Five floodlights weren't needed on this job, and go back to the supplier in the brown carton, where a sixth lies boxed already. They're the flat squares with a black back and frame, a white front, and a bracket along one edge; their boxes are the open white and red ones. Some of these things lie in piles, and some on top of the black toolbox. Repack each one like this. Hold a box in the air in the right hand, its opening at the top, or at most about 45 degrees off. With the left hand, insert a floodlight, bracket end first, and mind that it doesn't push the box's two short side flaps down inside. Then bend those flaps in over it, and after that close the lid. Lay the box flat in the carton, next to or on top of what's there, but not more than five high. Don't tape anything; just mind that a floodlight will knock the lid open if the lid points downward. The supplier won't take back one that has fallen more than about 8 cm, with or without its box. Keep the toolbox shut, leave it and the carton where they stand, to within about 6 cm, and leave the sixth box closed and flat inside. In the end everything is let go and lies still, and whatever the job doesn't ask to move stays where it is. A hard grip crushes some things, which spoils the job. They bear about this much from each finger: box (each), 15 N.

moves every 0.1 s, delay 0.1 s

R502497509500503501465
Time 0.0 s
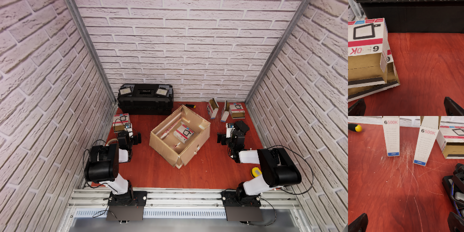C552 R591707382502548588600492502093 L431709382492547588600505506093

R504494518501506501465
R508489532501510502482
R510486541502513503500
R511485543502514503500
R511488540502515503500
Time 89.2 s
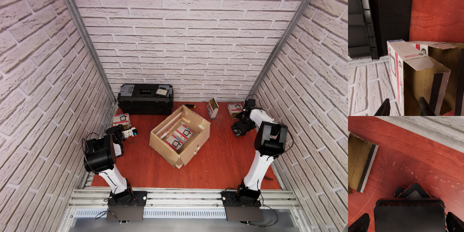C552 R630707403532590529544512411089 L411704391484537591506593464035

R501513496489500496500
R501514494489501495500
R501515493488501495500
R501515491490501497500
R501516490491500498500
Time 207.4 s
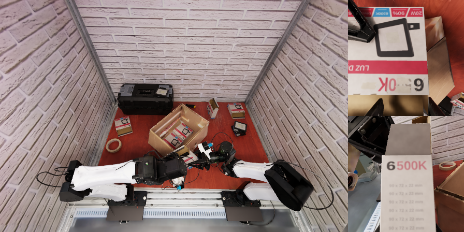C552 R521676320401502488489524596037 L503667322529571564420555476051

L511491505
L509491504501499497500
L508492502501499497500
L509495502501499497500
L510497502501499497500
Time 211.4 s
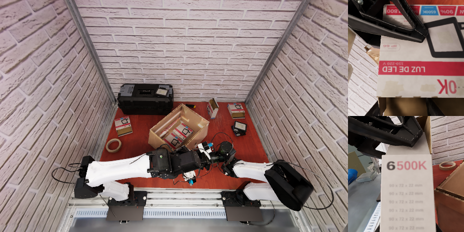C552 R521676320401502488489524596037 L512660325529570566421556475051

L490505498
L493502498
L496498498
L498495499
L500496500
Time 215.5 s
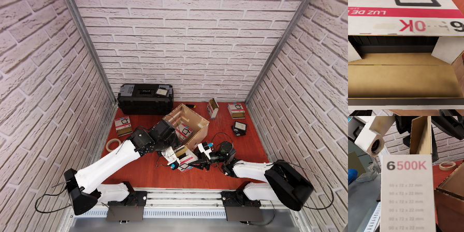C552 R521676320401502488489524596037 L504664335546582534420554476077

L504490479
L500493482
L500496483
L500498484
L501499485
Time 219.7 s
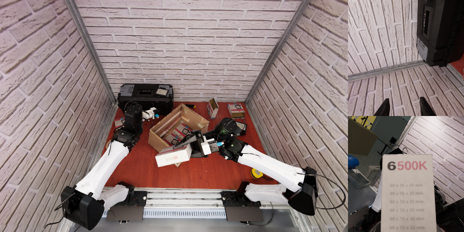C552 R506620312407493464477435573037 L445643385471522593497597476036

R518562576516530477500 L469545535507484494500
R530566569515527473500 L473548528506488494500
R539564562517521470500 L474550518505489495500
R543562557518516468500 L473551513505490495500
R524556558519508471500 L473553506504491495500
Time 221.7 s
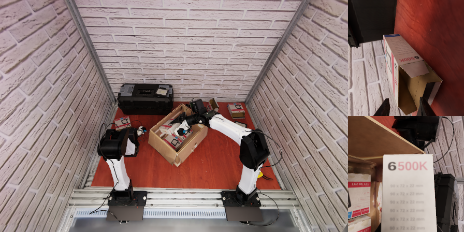C552 R501675374414551506455421542037 L418714391451538578519593467036

R500510491495497498500 L494495505
R500509492495498499500 L496498503
R500508493495498499500 L498499500
R501505495496499500500 L498499499
R500501496
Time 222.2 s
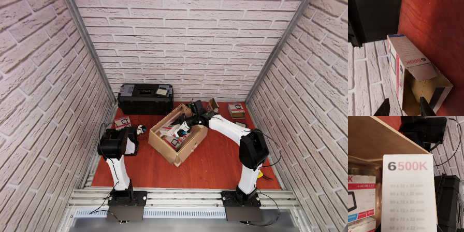C552 R501677372416553503453424544037 L417713392450536579518593469036

R500499498
R500498499
hold
hold
hold
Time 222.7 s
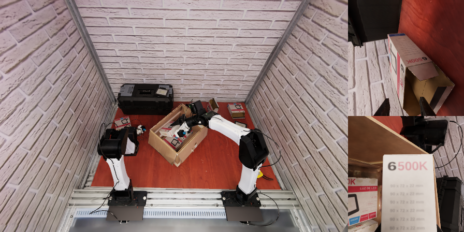C552 R501677372415553501453424545037 L417713392449536578518593469036

hold
R498513502498500498500
R495526503497500496500
R493538504495500494500
R492542504495500494500
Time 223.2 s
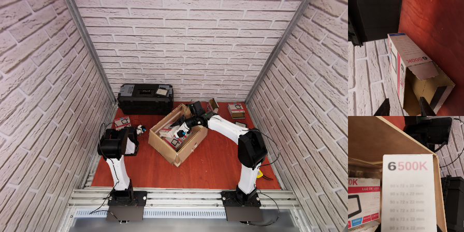C552 R500683372417555499451427548037 L417713392449536578518593469036

R492535505497501494500
R493526507499501495500
R494519508501501496500
R495515510502502497500
R494512511503502497500
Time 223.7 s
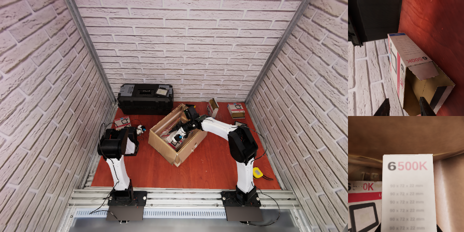C552 R499697370420560492446435553037 L417713392449536578518593469036

R494510512503502497500
R494506511504502498500
R496502511504502498500
R498502509504502498500
R498501509503502498500
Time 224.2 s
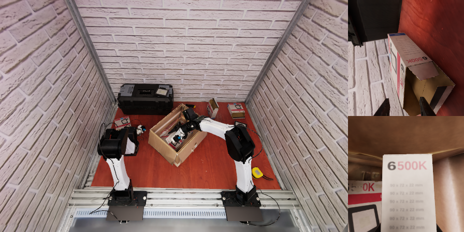C552 R498699371421560492446435553037 L417713392449536578518593469036

R499502508502502497540
R500503508501502495540
R503508503498502492532
R508515498494501489511
R511520494491501487506
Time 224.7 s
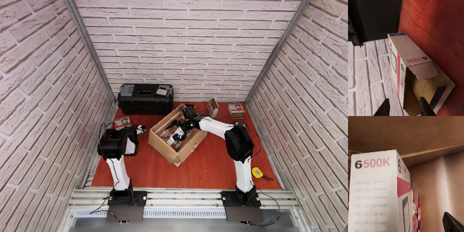C552 R497698373422562493445436554086 L417713392449536578518593469036

R513523492490501486500
R515522490491501486500
R515519490492500486500
R514516491493500487500
R513513491494500489500
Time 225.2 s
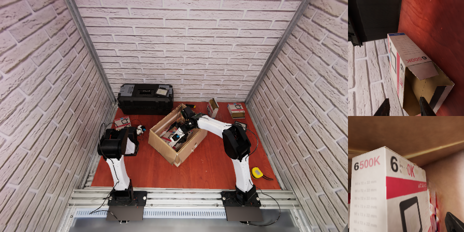C552 R500702370429569486439449561087 L417713392449536578518593469036

R514512490494500489500
R514511490494499489500
R513510491495499490500
R511510493496499492500
R509510494497499493500
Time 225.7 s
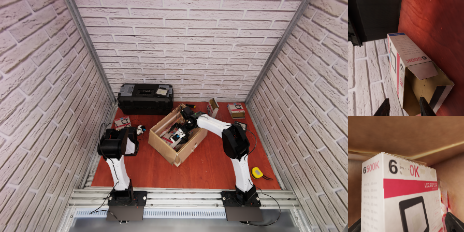C552 R502703367434572482436457563087 L417713392449536578518593469036

R508508497499499494500
R506507498500500495500
R506506499500500495500
R505506499500500496500
R505505499500499496500
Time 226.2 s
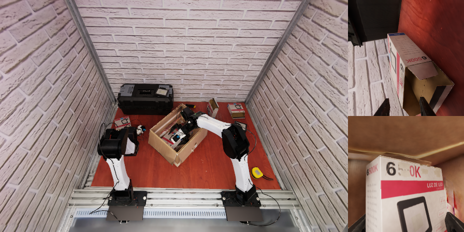C552 R504705367436574481435460564087 L417713392449536578518593469036

R503504499
R502502500
R501501499
hold
hold
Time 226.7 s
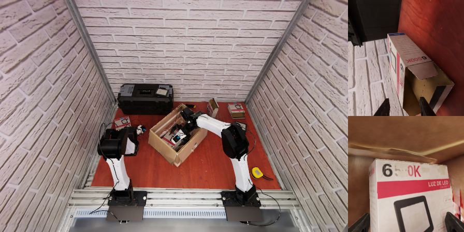C552 R505706367438576481433461563087 L417713392449536578518593469036

hold
R498487500498500499500
R498475501497500498500
R498462502500500501500
R500458500502500504500
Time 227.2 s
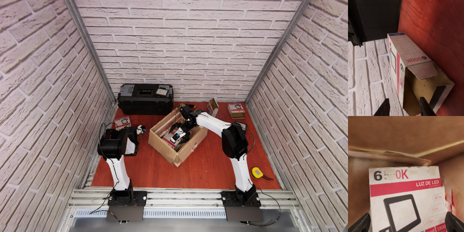C552 R503699369437576482433460563087 L417713392449536578518593469036

R501462498507500509500
R500458499512500515500
R499451502517500520500
R494449507520500524500
R492450511521500526500
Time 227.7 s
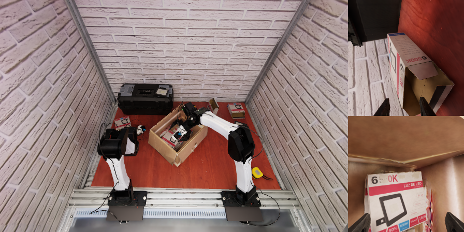C552 R503689368429570490438446557087 L417713392449536578518593469036

R493453513521500526500
R495462512516500520500
R496469509511500514500
R497476506507500510500
R500482502503500507500
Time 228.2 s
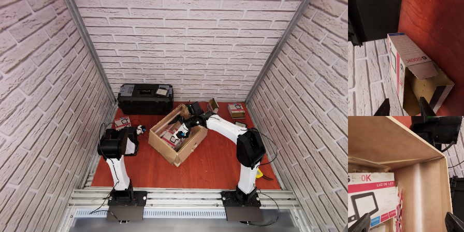C552 R500681371418557500449427545087 L417713392449536578518593469036

R502485500502501506500
R503486499501501505500
R503487500501501504500
R501489501501500503500
R500495500
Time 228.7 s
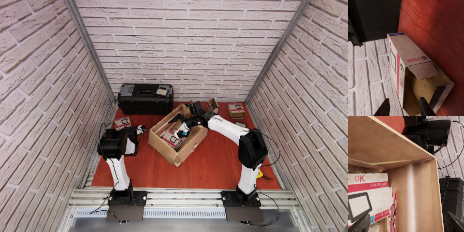C552 R501677371415553501453424544087 L417713392449536578518593469036

hold
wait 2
R502491499502500501500
R504480499503500502500
R509456497506501506500
R513437496508501509500
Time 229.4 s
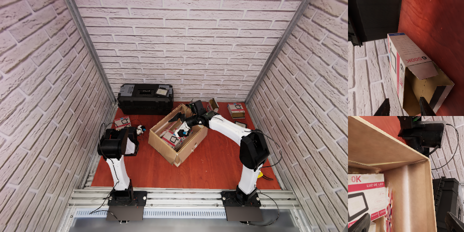C552 R501673371414551502455422543087 L417713392449536578518593469036

R527430500502508507506
R538431505494515504506
R549447511484523500500
R554463513476528497500
R557485514470532495500
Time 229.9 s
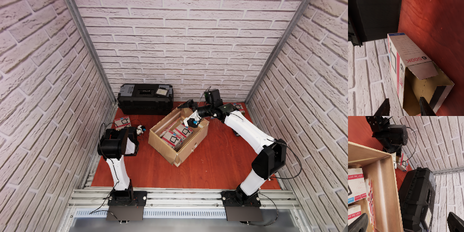C552 R516645374411543518471419551092 L417713392449536578518593469036

R558499516468534495500
R560514516467536495500
R561520516469537496500
R561527516470537497500
R561534515471537498500
